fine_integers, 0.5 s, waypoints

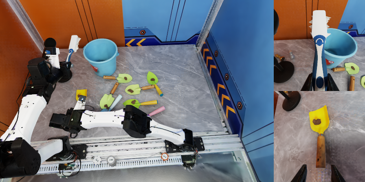R 197 252 80, 71 22 -67, -12 -90 -42, 36. L 371 270 270, 90 -24 -36, -21 -97 12, 22. Camera -188 -42 878, 53 -3 -85, -6 -100 0
19731,25201,7978,-25611,3830,-10381,3566,37088,26990,27017,24245,-1551,16305,2179

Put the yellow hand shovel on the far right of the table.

22179,26758,2379,-25392,3849,-10151,3704,37088,26990,27017,24257,-1526,16297,0
